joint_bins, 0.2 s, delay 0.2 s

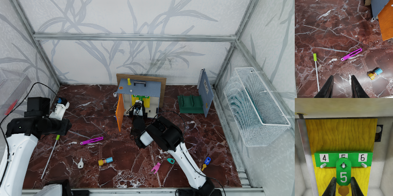R joints 44 142 70 86 50 -11, 476 -23 129, 98 -12 16, -12 -99 -1, 21. L joints 6 59 65 -64 9 14, 254 305 238, 53 -9 -84, -19 -98 -1, 29. Camera -151 -43 902, 65 -2 -76, -1 -100 2

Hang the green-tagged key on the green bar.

128 128 127 128 128 128 0 128 128 128 128 128 128 79
